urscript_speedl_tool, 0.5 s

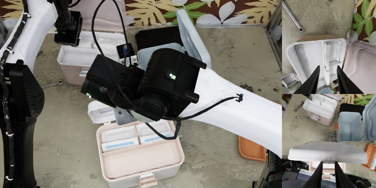R -12 494 294, -12 85 51, 96 -3 28, 30. L -211 616 607, 3 93 36, 9 -36 93, 42. Camera 789, 0 84 54, 100 0 0

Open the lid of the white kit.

speedl(in_tool([-0.001, 0.000, -0.001, 0.00, 0.00, 0.00]), a=5) # right
rq_move(187) # right
speedl(in_tool([0.000, 0.000, 0.000, 0.00, 0.00, 0.00]), a=5) # left
rq_move(143) # left
